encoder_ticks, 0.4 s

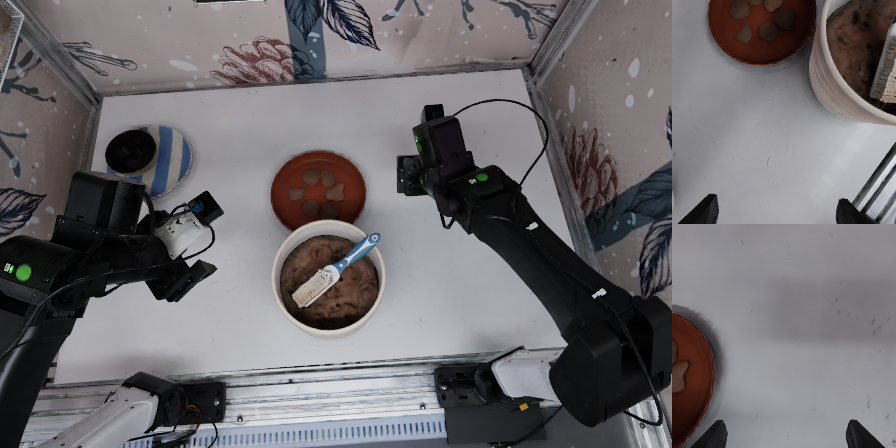R joints 20 88 68 -33 14 15, 392 -201 169, 63 -1 -78, 1 -100 1, 67. L joints -19 67 78 -76 12 34, 220 188 255, 31 -33 -89, -82 -57 -7, 68. Camera 27 -23 840, 36 -1 -93, -6 -100 -1
2276,3046,2818,1677,2206,2217,67,1829,2808,2938,1185,2185,2432,68

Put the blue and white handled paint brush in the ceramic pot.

2276,3046,2818,1677,2206,2217,68,1839,2820,2937,1209,2218,2475,69
